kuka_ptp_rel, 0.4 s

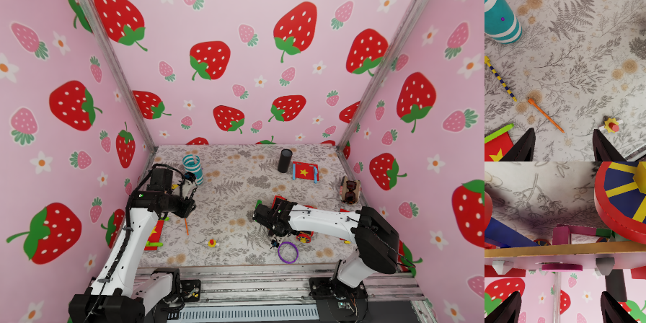R joints 57 94 59 -60 46 -86, 242 -157 100, 57 -44 -70, 60 80 -2, 74. L joints -3 62 60 -59 13 24, 253 256 190, 45 -26 -86, -49 -87 0, 53. Camera -132 66 863, 67 -2 -74, -2 -100 1

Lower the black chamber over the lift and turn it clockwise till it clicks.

R: PTP_REL {A1 -0.58, A2 -0.09, A3 0.57, A4 -0.36, A5 -0.16, A6 0.11}
R: GRIP(74.5)
L: GRIP(52.8)
